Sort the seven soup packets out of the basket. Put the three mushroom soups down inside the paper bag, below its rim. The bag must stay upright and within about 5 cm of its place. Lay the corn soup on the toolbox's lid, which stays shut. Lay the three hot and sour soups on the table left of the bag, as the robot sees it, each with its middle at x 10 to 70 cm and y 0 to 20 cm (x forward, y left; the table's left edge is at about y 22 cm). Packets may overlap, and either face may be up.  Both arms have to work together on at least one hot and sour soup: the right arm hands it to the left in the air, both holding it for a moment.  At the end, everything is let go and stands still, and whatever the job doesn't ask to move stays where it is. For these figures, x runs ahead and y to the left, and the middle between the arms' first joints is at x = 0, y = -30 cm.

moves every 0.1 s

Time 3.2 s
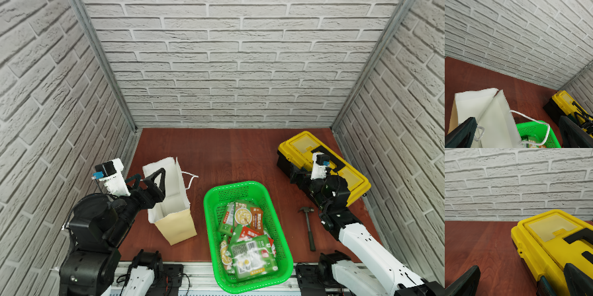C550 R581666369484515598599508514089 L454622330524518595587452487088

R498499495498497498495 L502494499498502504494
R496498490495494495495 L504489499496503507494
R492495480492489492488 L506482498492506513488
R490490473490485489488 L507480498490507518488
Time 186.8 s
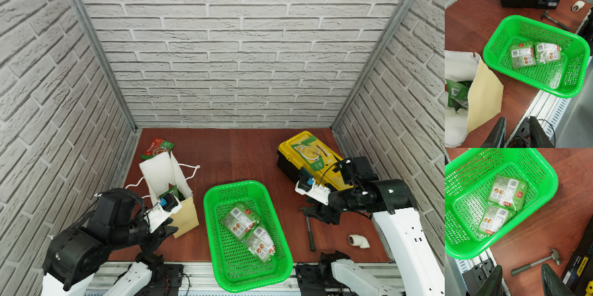C550 R571660321451584523544501590040 L470647303557573538557498418024

L503496504
L501497502
hold
hold
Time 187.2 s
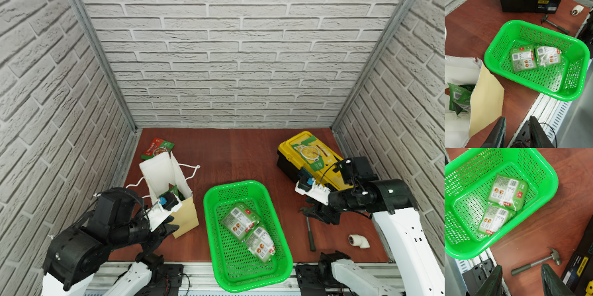C550 R571660321451584523544501590040 L471646304558571539557499418024

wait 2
R496506502498497498495 L504504500500503502500
R492512504496494495495 L507508501501507504500
R484522508493489491488 L513515504503512508500
R480529512491487487489 L515519510505512511500
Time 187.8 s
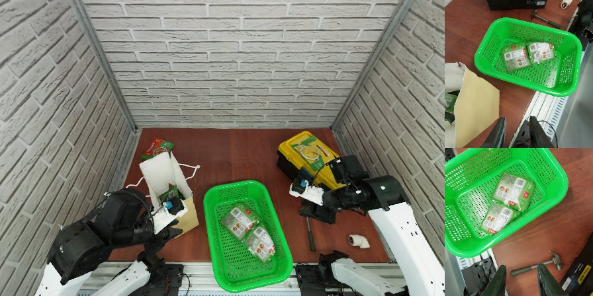C550 R566663321453587515533502594029 L475649302561573531546500411024

R477535515490487483488 L519521513507514514505
R477536516491487482489 L522522515509514515505
R478535516493488482488 L524523516511513516505
R479533516494487482490 L524523516512513516500
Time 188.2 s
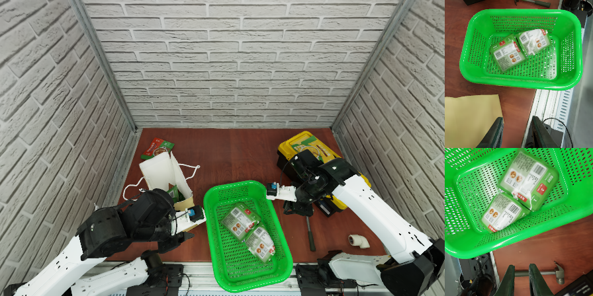C550 R557675325468595495516511598012 L482657302555580522526509404030

R487523513497492487494 L516514515511508512500
R487524512497491487495 L516515516512508512500
R486525510496489485495 L518518514513511512500
R488521508496491488500 L514516511511510511500
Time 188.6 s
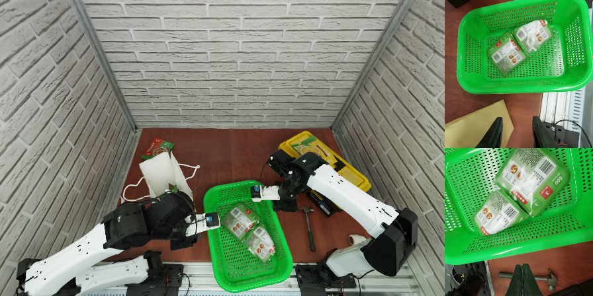C550 R551681328479597489508513599000 L488662304550584522515517403031

R487527507494489486500 L517519513511511512505
R487528507494488484500 L519520514512512513505
R490522506495489487500 L515517511510511511500
R491528503494487485504 L517520511511513512500
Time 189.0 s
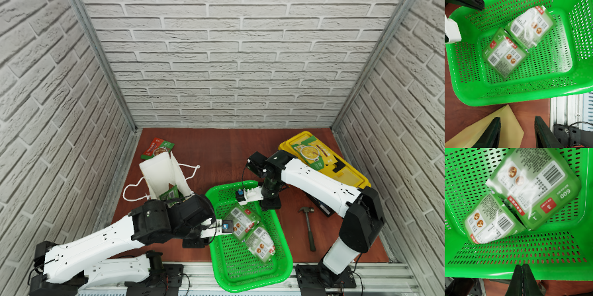C550 R543690332494598482497518598000 L495670306541589522499525403035

R496530503493485483500 L519522512512514513500
R498536506492482480500 L523527512513517515500
R504541503491480478500 L524530513514519516500
R513538499492484481500 L524530514515519516500
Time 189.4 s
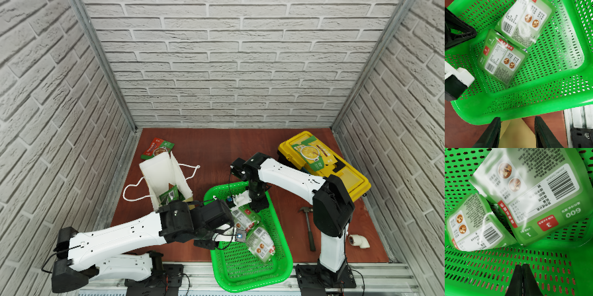C550 R538702335511597477486524596000 L502679308532592523479531407035

R517531497493487485500 L524528514515520516500
R516528495495491490500 L523530514516520516500
R513530494496494493500 L521532514516520516500
R513530492496496494500 L517536513516520516500
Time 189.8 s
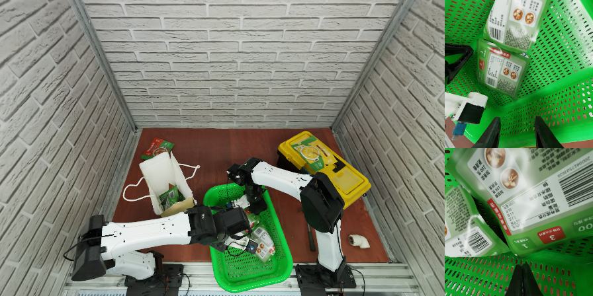C550 R540709335518596477481526595000 L510689310524593528456536418035

R512528492496497494500 L514538512516520516500
R511524493496497494500 L509539511516520515500
R510522493496497494500 L506537510515519514500
R511519492496497494500 L503527509513515510500
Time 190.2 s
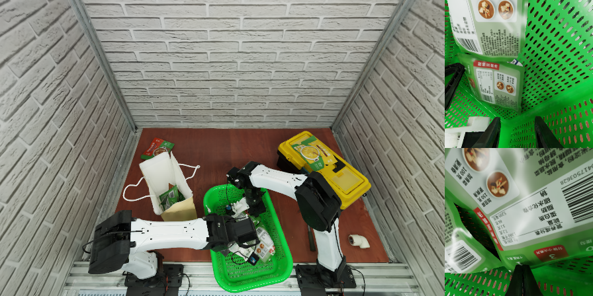C550 R539714336518596478480526595000 L513702312517592534437537432035

R513514491495497494500 L504522510511510507500
R513511491495497494500 L504518510509507505500
R513510491495498494500 L503518509507505505500
R513510491495498494500 L500514507505504505500
